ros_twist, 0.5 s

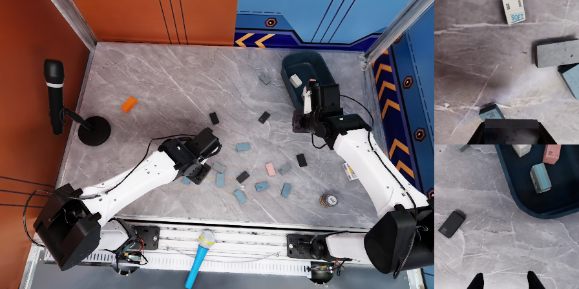R 393 -238 119, 48 2 -88, 4 -100 1, 42. L 221 97 62, 9 -7 -99, -56 -83 0, 43. Camera 67 18 818, 31 2 -95, 5 -100 0

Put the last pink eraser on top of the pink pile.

right_twist: {linear: {x: -0.227, y: 0.112, z: -0.073}, angular: {x: 0.01, y: -0.08, z: 0.40}}
right_gripper: {position: 0.037}
left_twist: {linear: {x: 0.001, y: -0.001, z: 0.000}, angular: {x: 0.00, y: 0.01, z: 0.00}}
left_gripper: {position: 0.033}
